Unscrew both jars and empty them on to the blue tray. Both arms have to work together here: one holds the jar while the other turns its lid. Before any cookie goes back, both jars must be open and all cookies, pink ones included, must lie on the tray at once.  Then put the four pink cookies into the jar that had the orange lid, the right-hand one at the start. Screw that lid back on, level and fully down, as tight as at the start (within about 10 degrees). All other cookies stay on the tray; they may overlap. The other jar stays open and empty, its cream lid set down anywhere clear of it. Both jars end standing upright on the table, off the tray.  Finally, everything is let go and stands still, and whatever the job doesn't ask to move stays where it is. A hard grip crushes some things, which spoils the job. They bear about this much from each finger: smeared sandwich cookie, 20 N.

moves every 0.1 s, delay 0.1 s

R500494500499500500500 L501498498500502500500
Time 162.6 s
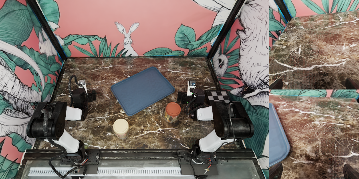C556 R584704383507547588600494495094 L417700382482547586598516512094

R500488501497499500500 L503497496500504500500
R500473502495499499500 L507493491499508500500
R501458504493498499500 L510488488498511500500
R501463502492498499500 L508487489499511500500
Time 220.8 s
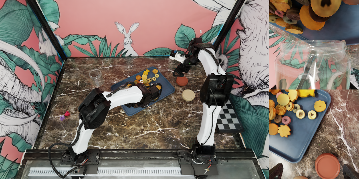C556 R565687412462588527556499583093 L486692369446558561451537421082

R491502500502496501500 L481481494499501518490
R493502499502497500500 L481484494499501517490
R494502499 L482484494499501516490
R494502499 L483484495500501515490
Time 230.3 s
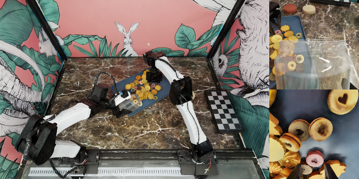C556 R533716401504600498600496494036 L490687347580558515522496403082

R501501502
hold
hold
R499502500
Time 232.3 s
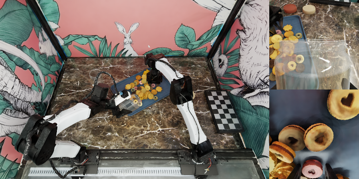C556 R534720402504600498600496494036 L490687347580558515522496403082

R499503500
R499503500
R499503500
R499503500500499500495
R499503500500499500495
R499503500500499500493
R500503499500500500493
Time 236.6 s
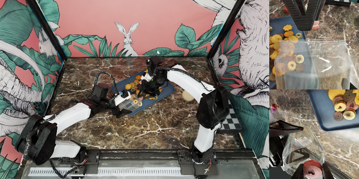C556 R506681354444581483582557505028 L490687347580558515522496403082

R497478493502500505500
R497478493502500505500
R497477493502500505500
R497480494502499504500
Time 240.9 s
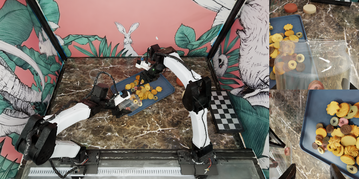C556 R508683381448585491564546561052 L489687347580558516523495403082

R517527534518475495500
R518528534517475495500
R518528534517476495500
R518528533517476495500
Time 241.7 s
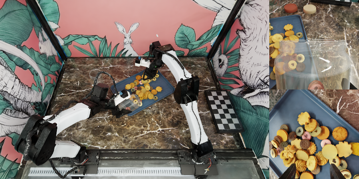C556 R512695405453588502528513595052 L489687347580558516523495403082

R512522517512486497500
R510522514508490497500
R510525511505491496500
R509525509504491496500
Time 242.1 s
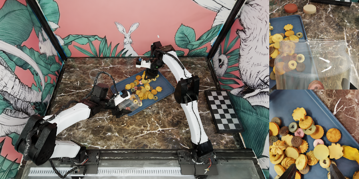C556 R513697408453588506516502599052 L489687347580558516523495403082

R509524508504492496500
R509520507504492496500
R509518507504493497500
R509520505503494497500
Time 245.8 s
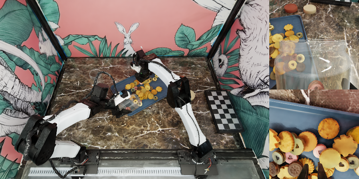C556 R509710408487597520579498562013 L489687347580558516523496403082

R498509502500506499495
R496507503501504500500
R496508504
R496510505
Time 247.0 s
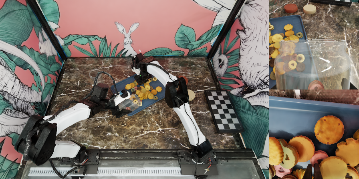C556 R510717408490598518582498558003 L489687347580558516523496403082

R496499504
R496499503
R497499501
R497499500
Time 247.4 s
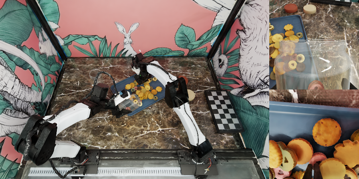C556 R510717409490597520583497556003 L489687347580558516523496403082

R498499499
hold
hold
hold
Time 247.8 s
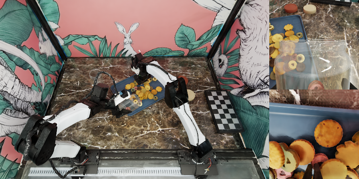C556 R509716409490597520583497556003 L489687347580558516523496403082

hold
R501500500500500499540
R501500500500500499540
R501500500500500500540
R501501499499500500533
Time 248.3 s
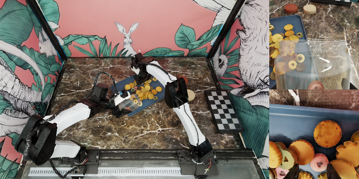C556 R509716410490597521583497556048 L489687347580558516523496403082

R501501498499499500523
R501502498499500500507
R501501499
R501501499
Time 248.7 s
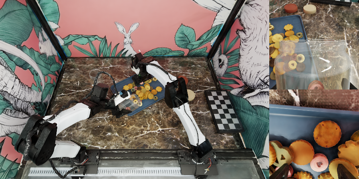C556 R509716410490597521583497556075 L489687347580558516523496403082

R501501499
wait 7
R502500501
R503499502500499500495
R505498502500498500495
R506498503501493500493
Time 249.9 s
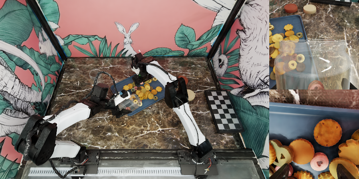C556 R509716409490597520583497556072 L489687347580558516523496403082

R505497503501488501493
R506497504501481502493
R506497504502476502493
R505498503502474503493
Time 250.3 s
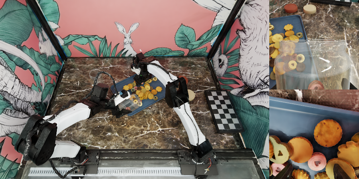C556 R510716410488597519576496565062 L489687347580558516523496403082

R503498501502474503493
R501498500502478503493
R501497500501483502493
R500497500501488502493
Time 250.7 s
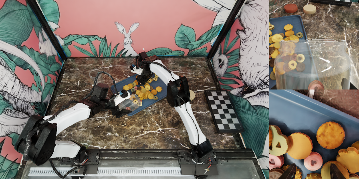C556 R511717411483597518562497578053 L489687347580558516523496403082

R500497500500493502493
R499497500500496502493
R499497500500497502493
R499496501500498502494
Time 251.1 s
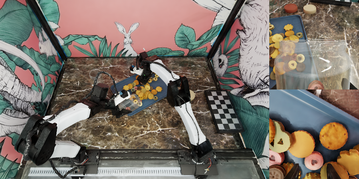C556 R510717410482597516555496583041 L489687347580558516523496403082

R499497501
R500497501
hold
hold
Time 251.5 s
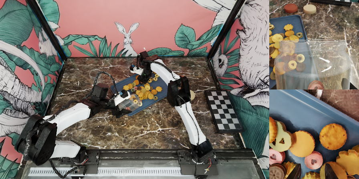C556 R510716411480597516554497584037 L489687347580558516523496403082

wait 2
R500500500501498501500
R500500500501496501500
R500499501502491503500
R500495503503486505500
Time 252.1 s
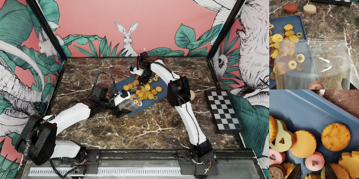C556 R510717410479597515552498586037 L489687347580558516523496403082

R499494503504481507500
R499493503505477509500
R498494502504478508500
R497494501504480507500
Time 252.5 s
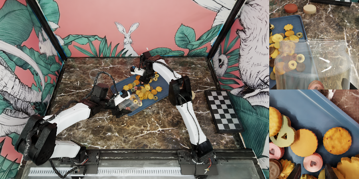C556 R510717411471595513537499593037 L489687347580558516523496403082

R496494500503486505500
R495496499502490504500
R496498498501494502500
R497499499500497502500
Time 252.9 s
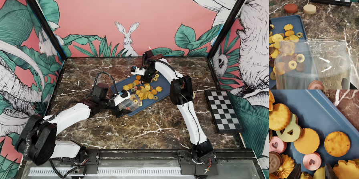C556 R509716411465593511524497597037 L489687347580558516523496403082

R498499499
R498499499
hold
hold
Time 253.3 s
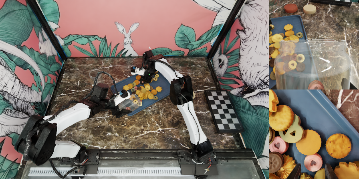C556 R508715411463592511522498597037 L489687347580558516523496403082

R499501501
R499504501
R498507500
R498510500
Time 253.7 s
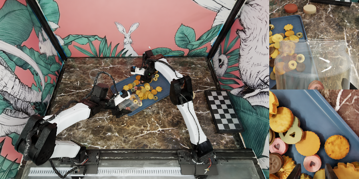C556 R508715411463592511522497597037 L489687347580558516523496403082

R497510500
R496511500
R494512501
R495509501
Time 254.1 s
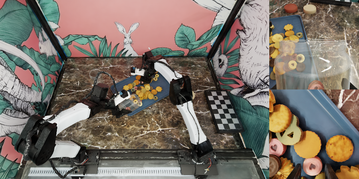C556 R508717411463592510522498597037 L489687347580558516523496403082

R497506501
R498504501
R498504501
R498504501
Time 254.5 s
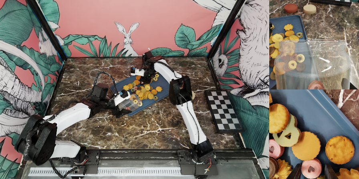C556 R508718412463592510522498597037 L489687347580558516523496403082

R498504501
R498504500
R499504500
R499504499
R500504498
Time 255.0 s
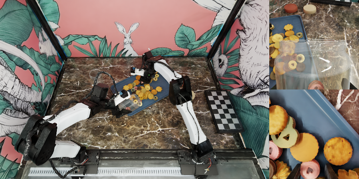C556 R507718412462592511523497597037 L489687347580558516523496403082

R500504498
R500504498
R500504497
R500504497
R500504497500499499495
R500504497499499499495
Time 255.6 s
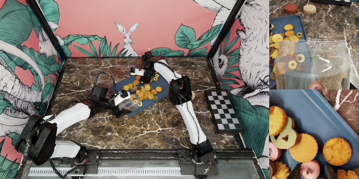C556 R507718413462592512523497597035 L489687347580558516523496403082

R501503496499499498493
R501503496499499498493
R502503496499499498493
R502503496499499498493
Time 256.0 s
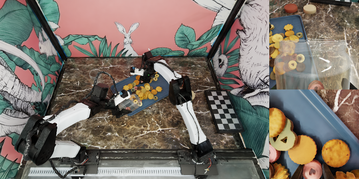C556 R507718413462591513523496597028 L489687347580558516523496403082

R502499496499500498495
R502494496499500498495
R502481497499500499506
R502468497
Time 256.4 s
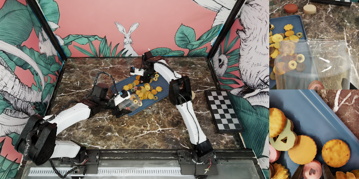C556 R507718413462592512523496597028 L489687347580558516523496403082

R501453495500501501500
R501440495502503504500
R501436483497507505500
R500426475494512506500
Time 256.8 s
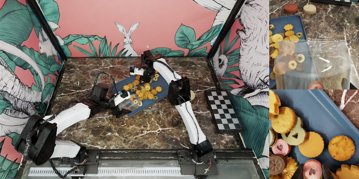C556 R507716410465593508523500597028 L489687347580558516523496403082

R497428482498510507500
R495427474495513509500
R496432465492516511500
R497435455487520512500
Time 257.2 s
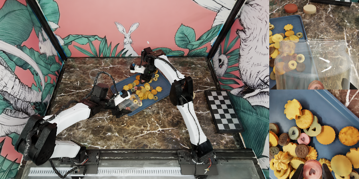C556 R508706403466594503532509594028 L489687347580558516523496403082

R495430453488522513500
R491431460491522514500
R491437463493521514500
R491446472495518513500
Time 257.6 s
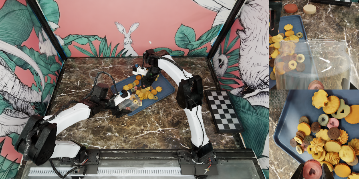C556 R510696384463592490550529581028 L489687347580558516523496403082

R492452472495517513500
R491454470495517513500
R492456471495516513500
R490453471496516513500
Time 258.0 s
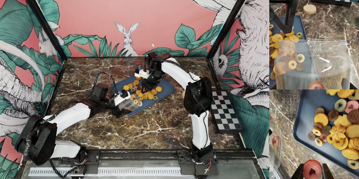C556 R511691371458590485562540568028 L489687347580558516523496403082

R489454475497516513500
R490457476497515513500
R490460484499512512500
R489461490500510512500
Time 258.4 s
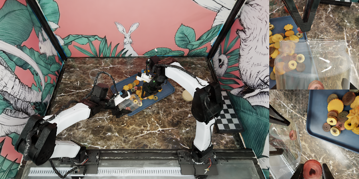C556 R510687359453586482569548554028 L489687347580558516523496403082

R487463493501509511500
R487464493501509511500
R488464493501508511500
R489463496502507511500
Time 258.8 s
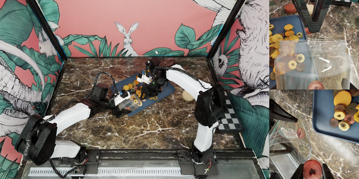C556 R509685356450585481572552546028 L489687347580558516523496403082

R491465498503505510500
R489465498503505510500
R487464498503505510500
R488465499504505510500
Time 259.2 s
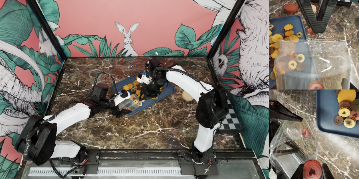C556 R507683353448583481574555539028 L489687347580558516523496403082

R491466501505503510500
R494467503506502510500
R495469504507501510500
R495469504507501509500
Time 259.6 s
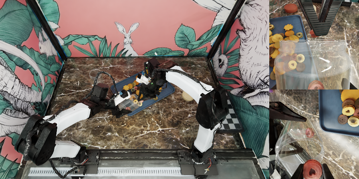C556 R505682352447582480575556536028 L489687347580558516523496403082

R496469504507501509500
R497472504507501508500
R497479504505501506500
R498489505503500504500
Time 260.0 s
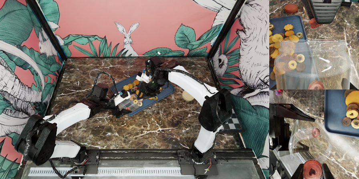C556 R504677352442580484571559538028 L489687347580558516523496403082

R498496505
R499500503
R500502502
R501504502
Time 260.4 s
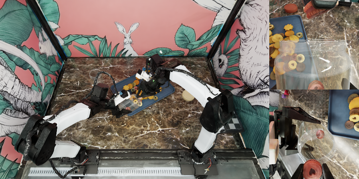C556 R503674352440579486569560539028 L489687347580558516523496403082

R501504501
R501504501
R500504501
R500504501
R500504501
R500503501
hold
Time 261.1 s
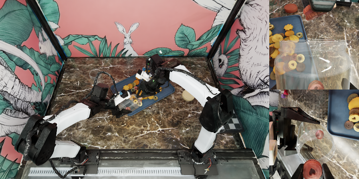C556 R503674353440579485569560539028 L489687347580558516523496403082

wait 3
R499502500
R497504499
R493509498
R489515496
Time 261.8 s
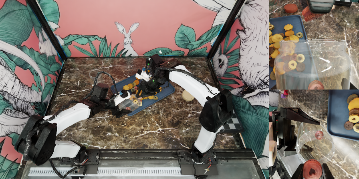C556 R503674353440579486569560540028 L489687347580558516523496403082

R486523495
R483527492498501498500
R484525493498502498500
R487520495
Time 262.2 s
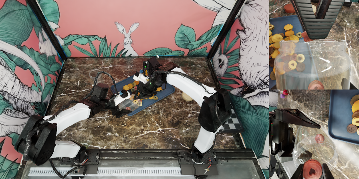C556 R499679352439578485569561540028 L489687347580558516523496403082

R492513498
R496509498
R500505498499501498514
R504502497499501497511
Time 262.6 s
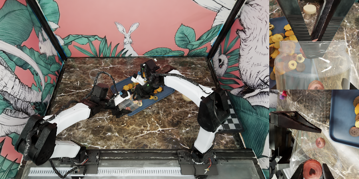C556 R497681353439578487569561540030 L489687347580558516523496403082

R511494499499501497506
R515484500
R521483510502498496500
R525487519504496493500
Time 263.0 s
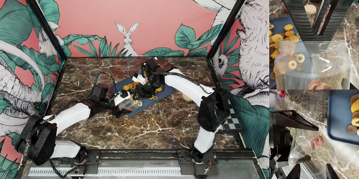C556 R500680354441579487570559539039 L489687347580558516523496403082

R522502526506494489514
R520520528506493484514
R518528524505493483508
R515530526507493483500
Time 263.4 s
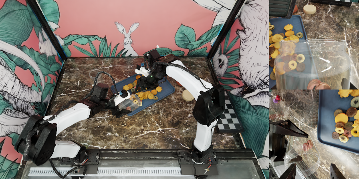C556 R504678364446584491572551546052 L489687347580558516523496403082

R514528529509493483500
R511526531510493483500
R508529532510493482500
R506532532510493482500
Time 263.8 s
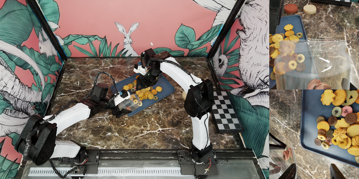C556 R506686375459591496575536555052 L489687347580558516523496403082

R505533530509493482500
R505533526509493482500
R503531521508494483500
R501527515508494484500
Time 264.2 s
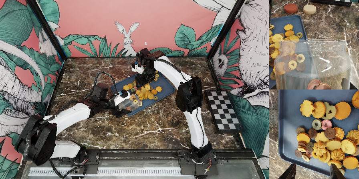C556 R507695387473596503576520562052 L489687347580558516523496403082

R499522511507494487500
R500515506505496490500
R501513504504497491500
R500512504504498492500
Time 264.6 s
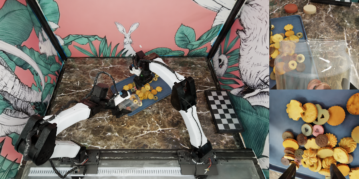C556 R508701391483598507574508567052 L489687347580558516523496403082

R499513504504497493500
R498514502503497494500
R498513502503498494500
R498513501503498494500
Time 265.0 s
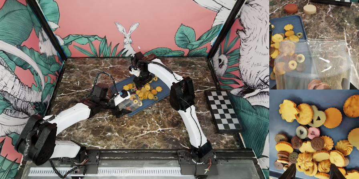C556 R508704393487599510573503568052 L489687347580558516523496403082

R498512500502498495500
R499511498502498495500
R500511497501499495500
R500511496500499495500
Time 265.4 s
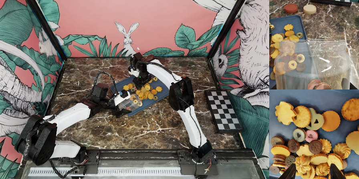C556 R507705395489599513572499569052 L489687347580558516523496403082

R500511494499499496500
R500510494499499496500
R500510494499499496500
R500510494499499496500
R500510493499500496500
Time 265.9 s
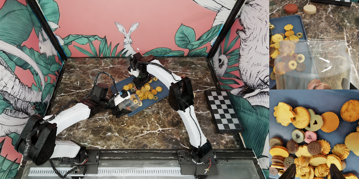C556 R507705395490599514572498570052 L489687347580558516523496403082

R500509494499500497500
R501507496
R501502499
hold
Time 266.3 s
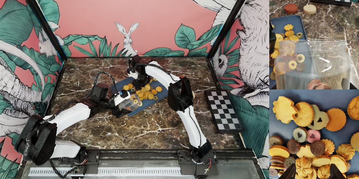C556 R507707393492599512571497571053 L489687347580558516523496403082

hold
hold
hold
hold
hold
